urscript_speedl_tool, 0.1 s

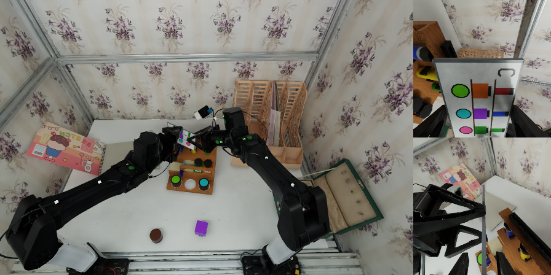R -51 591 499, -86 38 34, 47 30 83, 29. L -107 607 515, 46 28 84, 13 -96 25, 73. Camera 873, 0 76 65, 100 0 0

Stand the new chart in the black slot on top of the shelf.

speedl(in_tool([0.000, 0.000, 0.000, 0.00, -0.03, 0.01]), a=5) # right
rq_move(180) # right
speedl(in_tool([0.000, 0.000, 0.000, 0.00, 0.00, 0.00]), a=5) # left
rq_move(163) # left
